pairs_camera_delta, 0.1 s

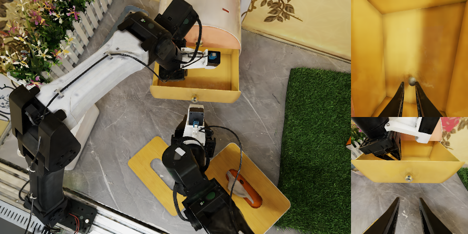R 48 9 633, 9 -74 67, 100 7 -5, 40. L 17 -132 683, 30 9 95, -5 100 -8, 21. Camera 742, -1 -29 -96

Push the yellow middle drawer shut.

R: grip=-1 | L: position x=-1 y=+1 z=-1 rotation rx=-0.1 ry=-0.2 rz=+0.2 grip=-1
